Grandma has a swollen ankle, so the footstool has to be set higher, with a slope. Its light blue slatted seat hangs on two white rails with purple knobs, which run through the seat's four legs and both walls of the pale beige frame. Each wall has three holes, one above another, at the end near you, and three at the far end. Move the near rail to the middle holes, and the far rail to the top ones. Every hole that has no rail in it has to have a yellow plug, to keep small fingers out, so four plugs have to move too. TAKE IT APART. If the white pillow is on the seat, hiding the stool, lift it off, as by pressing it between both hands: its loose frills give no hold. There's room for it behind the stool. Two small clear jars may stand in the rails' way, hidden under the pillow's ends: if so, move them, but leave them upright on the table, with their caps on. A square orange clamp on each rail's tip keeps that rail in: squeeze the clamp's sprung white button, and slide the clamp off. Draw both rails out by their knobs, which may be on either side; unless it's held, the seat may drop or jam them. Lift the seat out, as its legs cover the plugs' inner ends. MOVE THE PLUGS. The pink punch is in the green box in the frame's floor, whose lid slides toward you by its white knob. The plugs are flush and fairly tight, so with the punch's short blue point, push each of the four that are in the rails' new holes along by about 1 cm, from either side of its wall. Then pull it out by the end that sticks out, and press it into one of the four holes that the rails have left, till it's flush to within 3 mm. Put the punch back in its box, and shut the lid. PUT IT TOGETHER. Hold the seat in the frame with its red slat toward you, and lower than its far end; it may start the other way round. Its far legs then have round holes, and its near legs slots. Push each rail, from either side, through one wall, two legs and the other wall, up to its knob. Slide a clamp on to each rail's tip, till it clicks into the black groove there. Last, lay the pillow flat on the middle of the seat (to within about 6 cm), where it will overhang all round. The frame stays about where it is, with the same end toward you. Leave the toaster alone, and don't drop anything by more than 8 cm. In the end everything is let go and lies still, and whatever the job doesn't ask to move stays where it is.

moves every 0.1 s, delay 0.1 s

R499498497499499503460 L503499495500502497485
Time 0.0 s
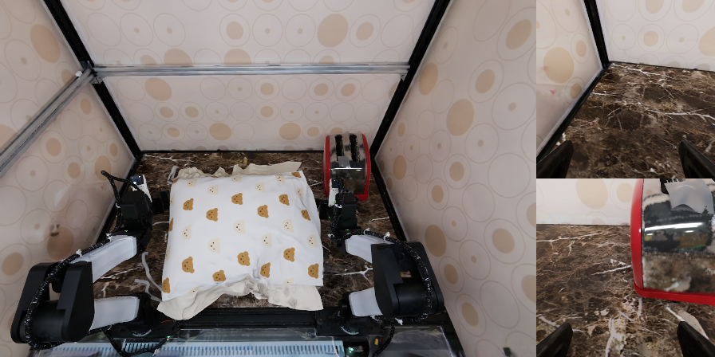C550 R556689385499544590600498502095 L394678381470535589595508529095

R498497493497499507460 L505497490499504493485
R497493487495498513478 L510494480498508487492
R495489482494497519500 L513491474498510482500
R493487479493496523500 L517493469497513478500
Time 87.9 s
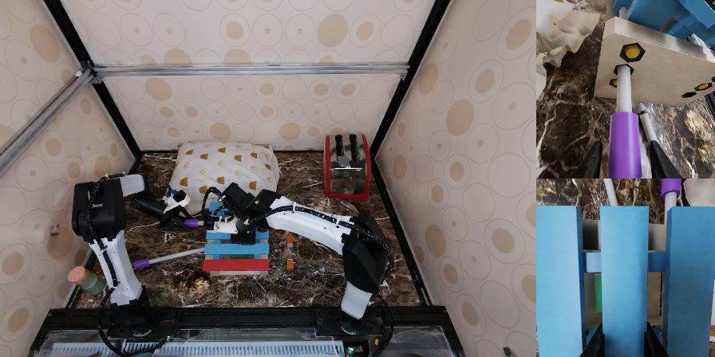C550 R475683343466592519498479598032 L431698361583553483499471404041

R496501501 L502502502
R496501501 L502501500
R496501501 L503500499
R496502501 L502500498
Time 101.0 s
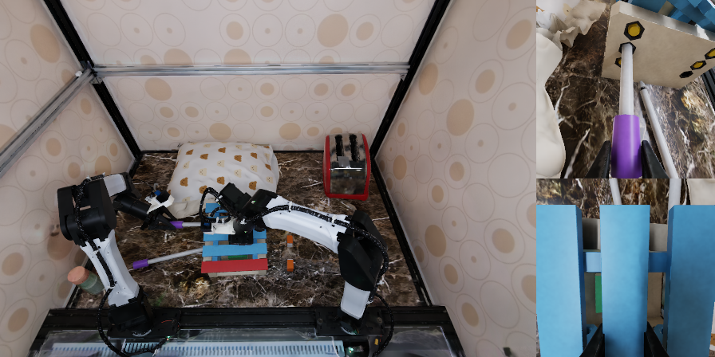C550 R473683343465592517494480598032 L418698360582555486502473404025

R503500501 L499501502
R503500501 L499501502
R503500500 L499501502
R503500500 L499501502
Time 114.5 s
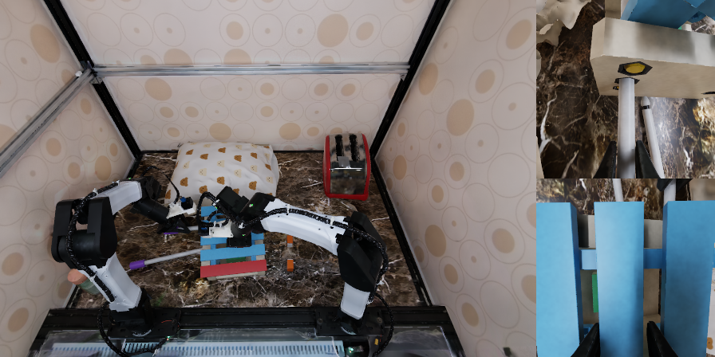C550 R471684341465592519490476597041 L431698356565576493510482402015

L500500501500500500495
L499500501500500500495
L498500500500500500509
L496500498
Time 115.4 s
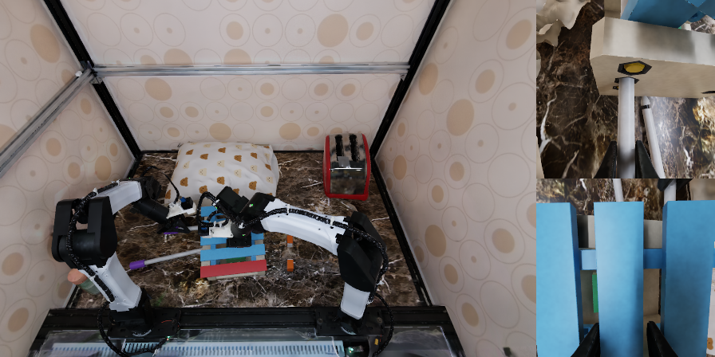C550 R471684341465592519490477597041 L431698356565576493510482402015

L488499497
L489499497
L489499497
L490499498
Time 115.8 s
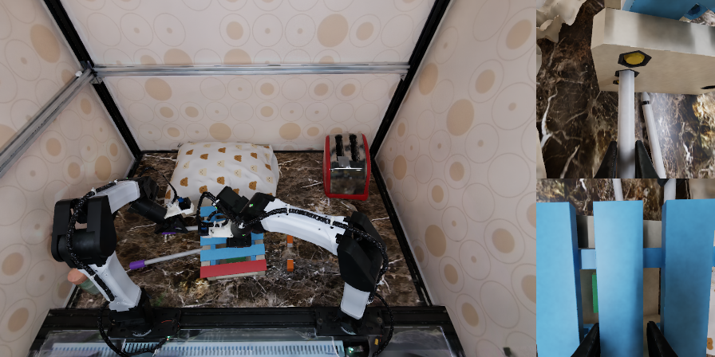C550 R471683341465592519490476597041 L429698356565576493510482402015

L491499498
L492499498
L493499498
L493499498
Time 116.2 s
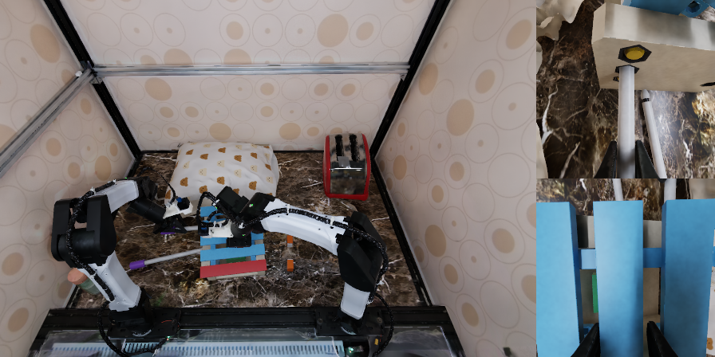C550 R471683341465592519490476597041 L428698356565576492509482402015

L494499498
L494499498
L495499498
L497499499
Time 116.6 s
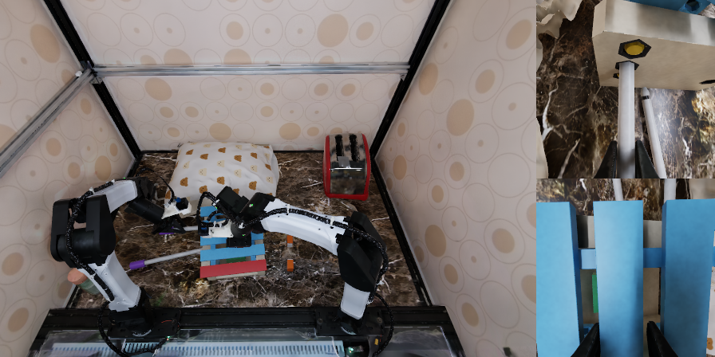C550 R471683341465592519490476597041 L427698356565576493510482402015

hold
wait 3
L498500499
L496500498
L494500497
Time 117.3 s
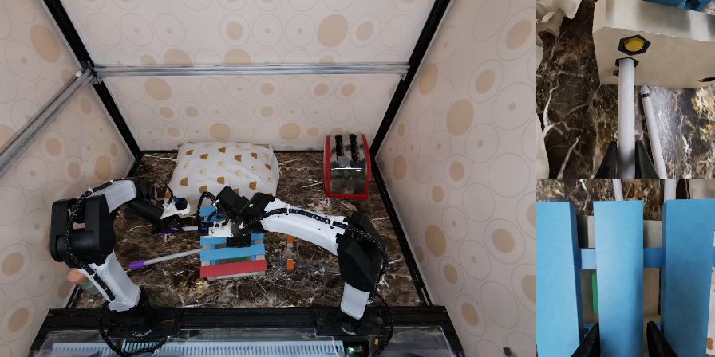C550 R471683341465592519490476597041 L426698356565576493510482402015

L494500498
L494500498
L494500498
L494500498
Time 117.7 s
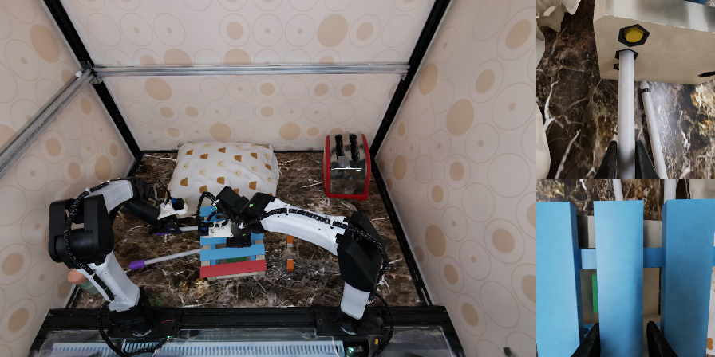C550 R471683341465592519490476597041 L424698355565576493510482402015

L494500499
L494500500
L494500500
L497500500
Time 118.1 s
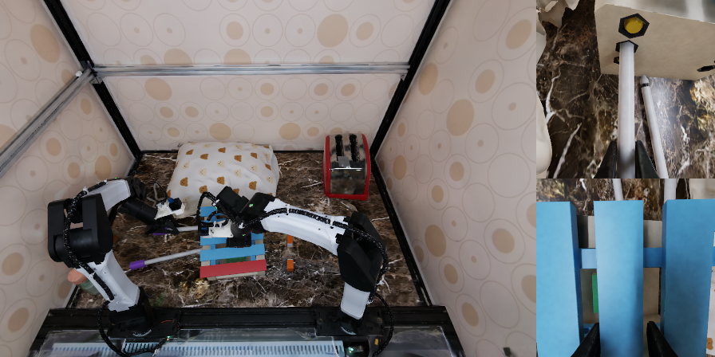C550 R471683341465592519490476597041 L421698355565576493510482402015

hold
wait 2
L498501499
L496501498
L494501498
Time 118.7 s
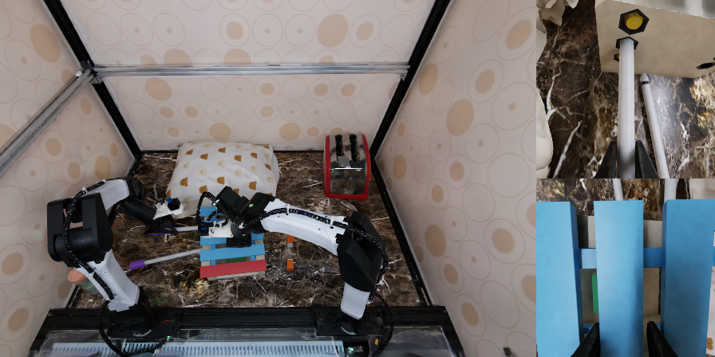C550 R471683341465592519490476597041 L420698355565576493510482402015

L493501498
L493500498
L493500498
L494500499
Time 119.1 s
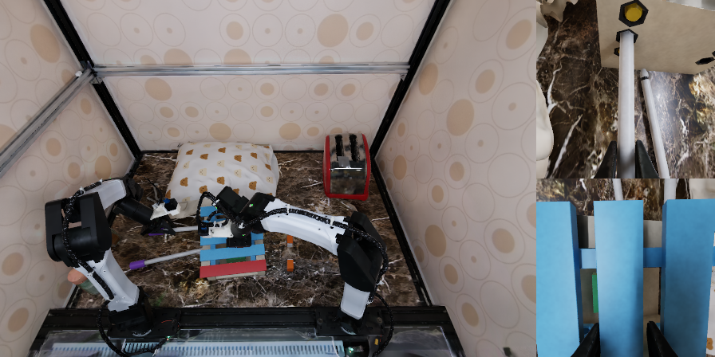C550 R471683341465592519490476597041 L418698355565576493510482402015

L494501499
L494501499
L493501500
L495501500
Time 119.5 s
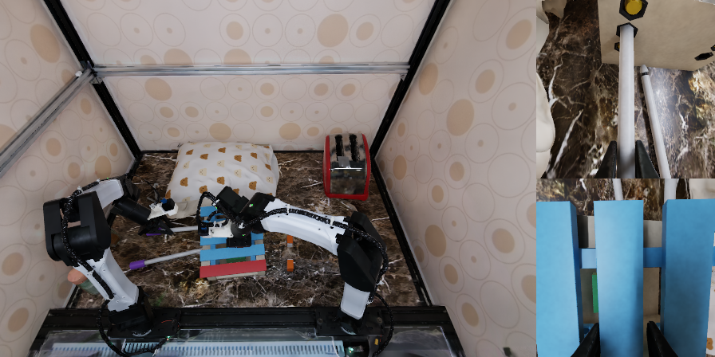C550 R471683341465592519490476597041 L416698355565576493510482402015

L497500500
hold
hold
hold
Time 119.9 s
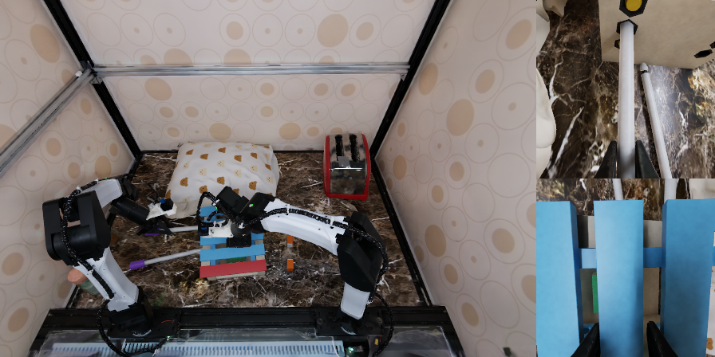C550 R471683341465592519490476597041 L415698355565576493510482402015

R500499500500500500495
R500500500500500500495
R500500500500500500495
R500500500500500500495
R500500500500500500495
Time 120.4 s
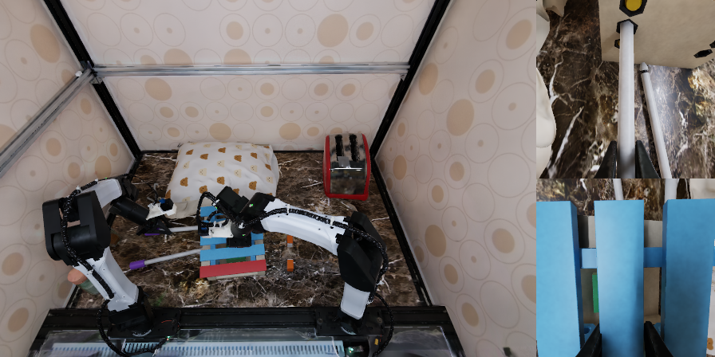C550 R471684341465592518490477597035 L415698355565576493510482402015

R500499501500500500495
R500499502501500500495
R500499502501500500495
R500499502501500500495
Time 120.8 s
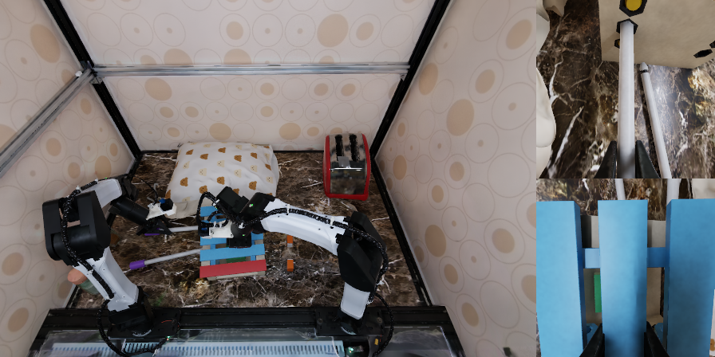C550 R471684341465592518490477597032 L415698355565576493510482402015

R500499500501500500509 L498501499
R500500499 L495501498
L493501498
R500499499 L492501498
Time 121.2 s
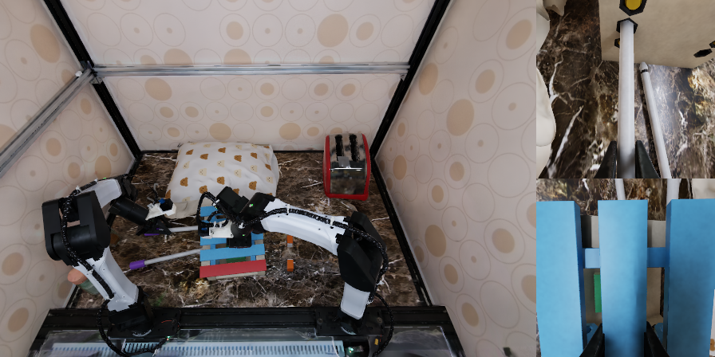C550 R471684341465592518490477597032 L414698354565576493510482402015

L493501499
L493500499
R499499499 L493500499
R499498499 L493501499
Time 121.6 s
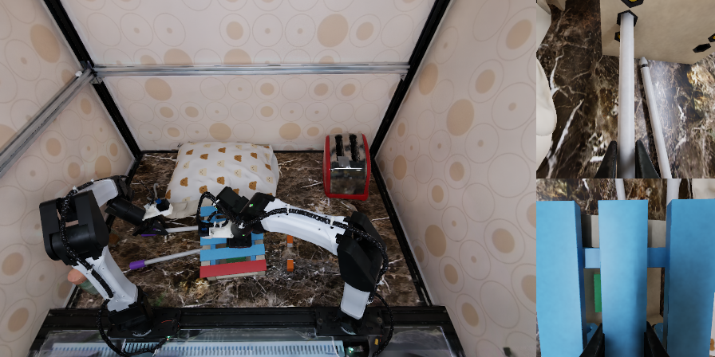C550 R471684341465592518489477597032 L412698354565575493510482402015

R499498499 L494501499
R499498499 L494501499
R500498499 L493501499
R500498499 L493501499
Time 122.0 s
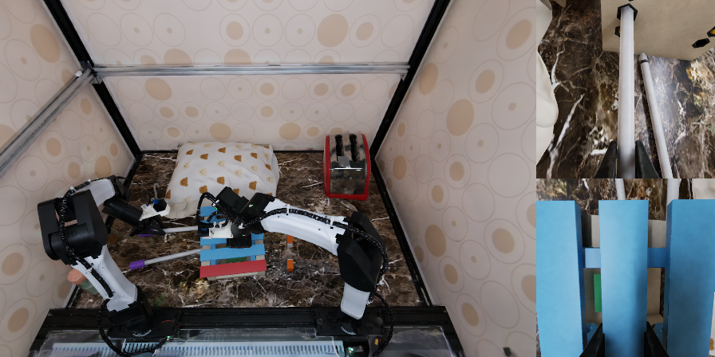C550 R471684341465592518489477597032 L410698354565575493510482402015

R500498499 L491501499
R500498499 L489501498
R500498500 L492501499
R500498500 L494501500
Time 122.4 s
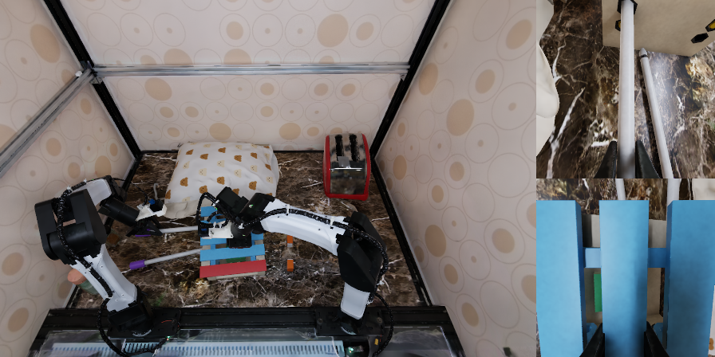C550 R471684341465592518489477597032 L407698353565575493511482402015

R500498500 L493501500
L493501500
L494501500
L494501500
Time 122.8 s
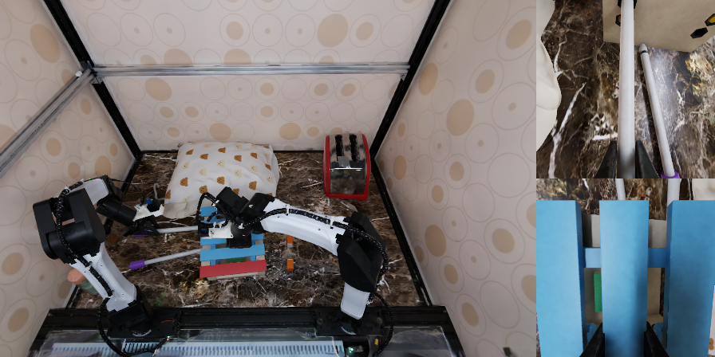C550 R471684341466592518489477597032 L404698353565576493510482402015

R500498500 L498501500
hold
L502502500
L503502500
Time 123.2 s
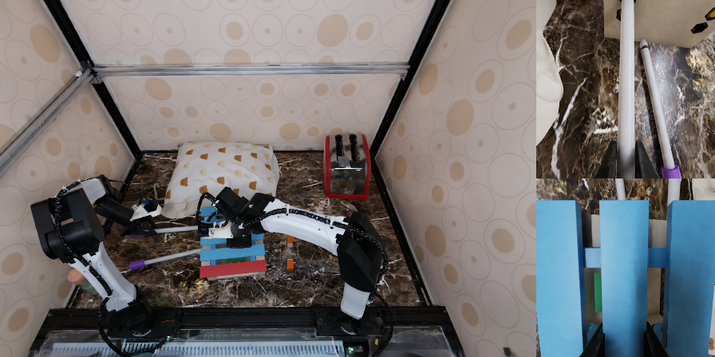C550 R471684341466592518489477597032 L403698353565576493510483402015

L503501500
L503501500
L502501501
hold
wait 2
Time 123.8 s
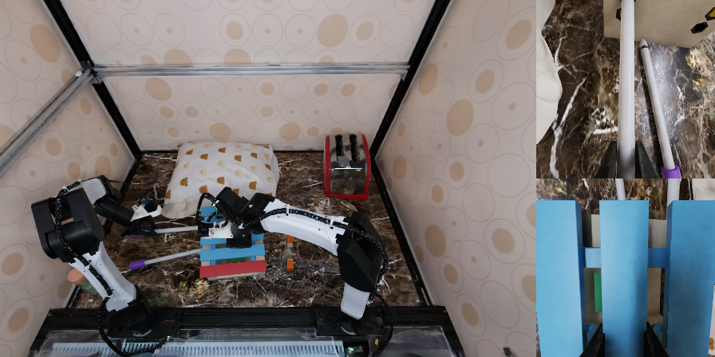C550 R472684341466592518489477597032 L403698353565576493510482402015

hold
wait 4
R499491500500500501490 L496500500500499499490
R499484500 L492499500
R499473503496500500490 L488499499
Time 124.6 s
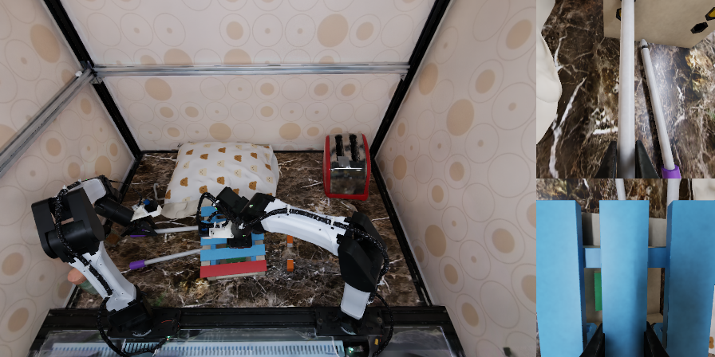C550 R472683340466592518489477597032 L403698353565576493510482402014

R499462507493499500490 L484498499
R498456512489499499490 L483498498499499500490
R498462515485499497490 L484498497498498501490
R498480511484499496490 L488498496497499501490
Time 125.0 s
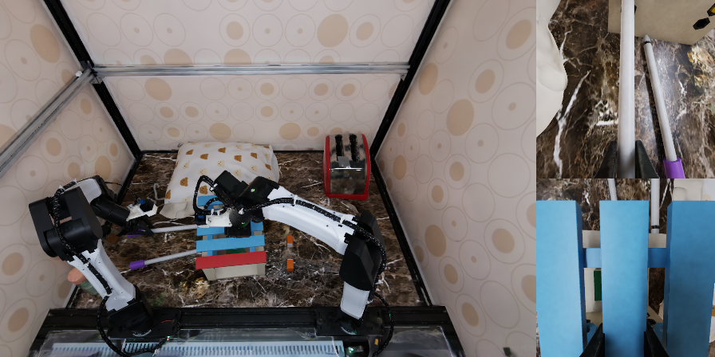C550 R471668343464592516490479597032 L399699354566575494512482402014

R504484507482498497490 L489501500499497501490
R510481504481498498490 L488505506502495502490
R510484502483498499490 L489505507502495502490
R524496499486499498490 L495511513506494503490
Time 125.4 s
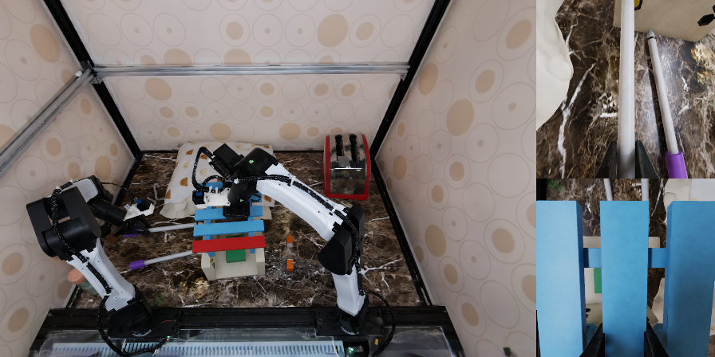C550 R471660348465593508490488599032 L396699355566575495514482403014

R537510492487500495490 L503515517509492503490
R546515489488501494490 L509519521511491502490
R535505491492501498490 L508512519511492502490
R534496493496501502490 L513507519512493503490
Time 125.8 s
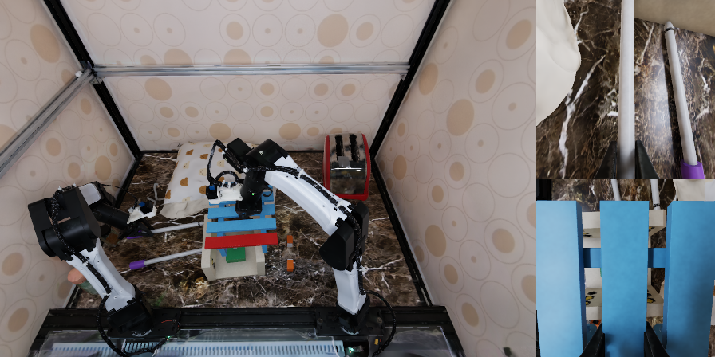C550 R482660349470596500494498600032 L397706357564577502521485403014

R534494494497500504490 L517505516512493503490
R540499495496501503490 L524507512511492502490
R529501498496500503490 L517503512510493502490
R528502499497500503490 L509502514509494501490
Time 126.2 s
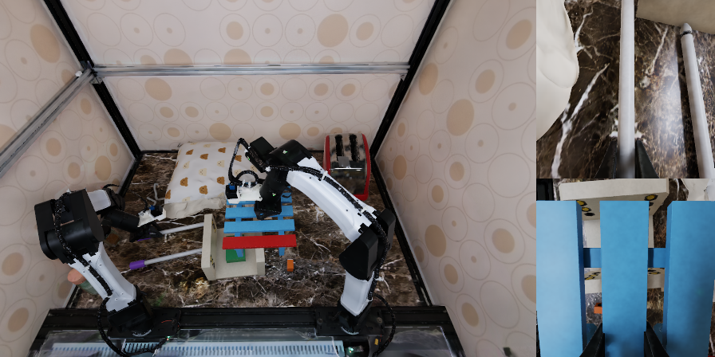C550 R495658348470595501498499600032 L403710358562578509526491404014

R529503498497500503490 L502501515509495501490
R536504496496501503490 L503503512508496501490
R528501497496501503490 L504501508506498500490
R528503497497500503490 L503501508506499500490
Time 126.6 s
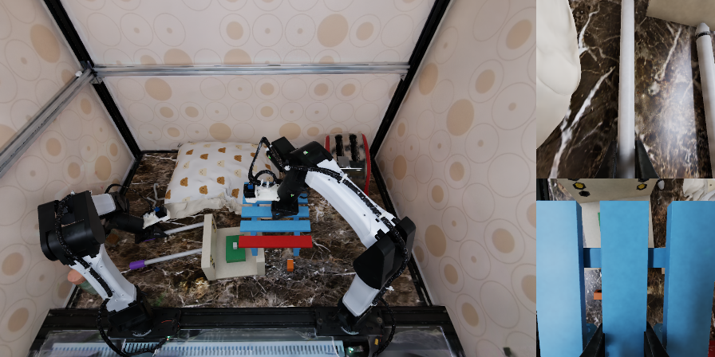C550 R505659348470595502501498600032 L404713360560579514530494405014

R530507495496498503490 L502501508506499500490
R537512494494498502490 L502504506505499500490
R528509496495499502490 L502504504503499499490
R526511495495497503490 L502502504503499499523
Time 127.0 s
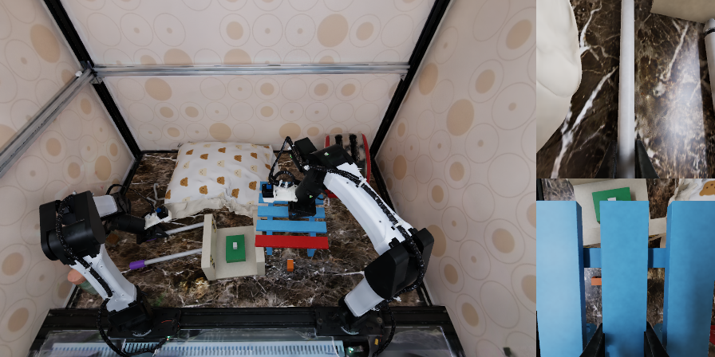C550 R517660349470595504504497600032 L405714361559579516530497405014

R526516492495496503490 L502501503503499499523
R533521492495496504490 L503500503502499499518
R525516496496497504490 L503500502
R522515497497496504490 L502499502
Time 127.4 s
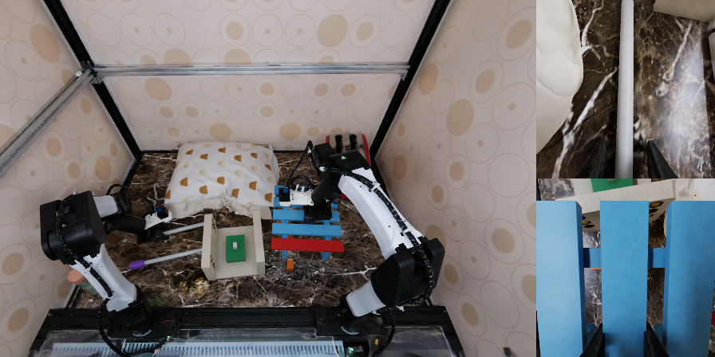C550 R530664348471596503506499600032 L405715361559579517531498405036

R522516498497495505490 L502499501
R529521496496496505490
R523517496496497505490
R522517495496496505490
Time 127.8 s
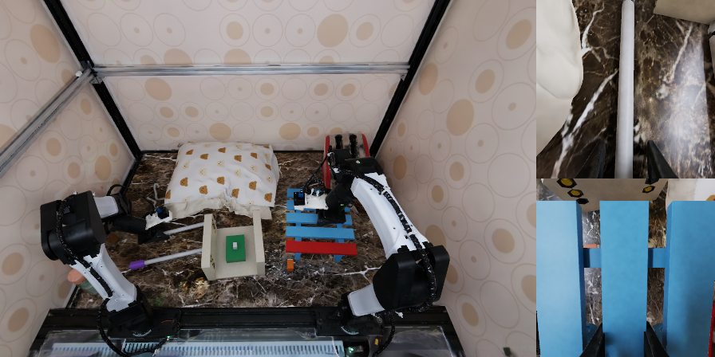C550 R540669349471596504507498600032 L405715361560578518531498405036

R523517495496495505490
R530520494496496506490
R522516494496496505490
R521517494496495505490 L501495501
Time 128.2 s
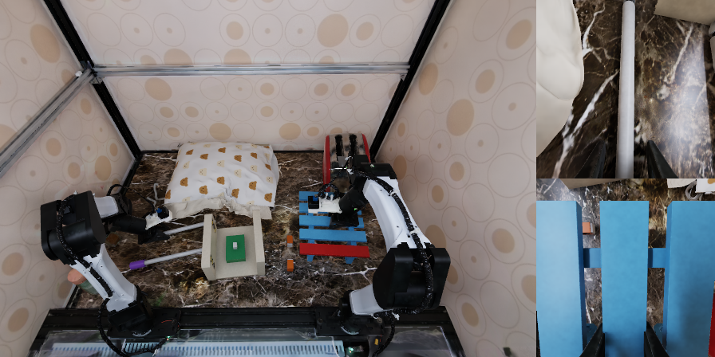C550 R549674349471596505507497600032 L405715361560578518531498405036

R522519494496495506490 L502491501
R530523493495496506490 L503487501
R522520493494497506490 L502488501
R518525494494495506490 L501487501
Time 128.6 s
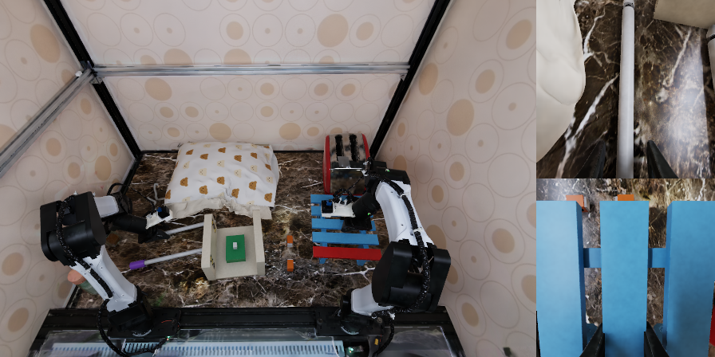C550 R561679349472596506507495600032 L406714362560578519531499405036

R518530494494495506490 L501487502
R516530492493496506490 L501486502
R510531493493497506490 L500488504
R500530494494497506490 L499491503
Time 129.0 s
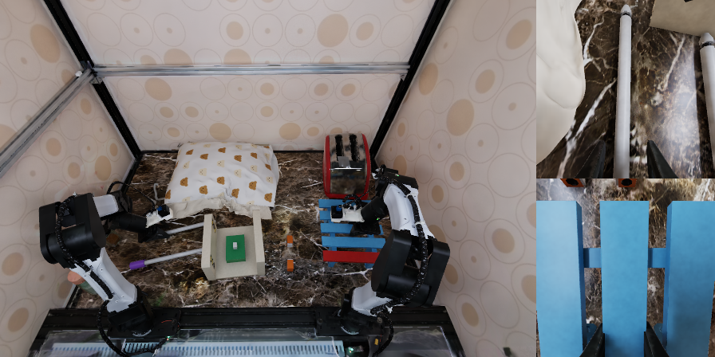C550 R568685349471596506505496600032 L407712361560578518531498405036

R496524493494498506490 L498494503
R495522492493499506490 L498494503
R495520493494499506490 L498494504
R494517493493499506514 L498494504
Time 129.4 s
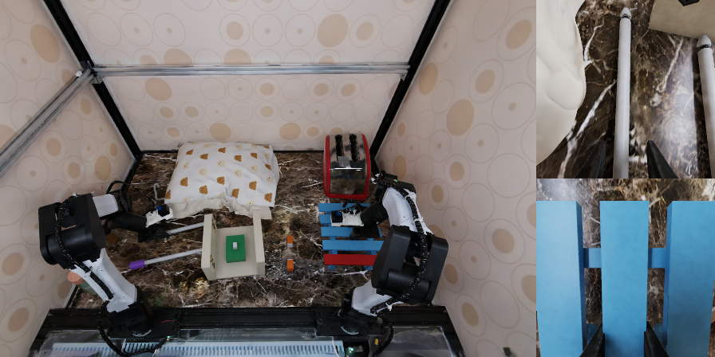C550 R569691349471596506503495600032 L407711361560578518531498405036

R494514491492500506509 L498495503
R494510491492500507506 L499497501
R494510489492500507500
R493510489491500507500
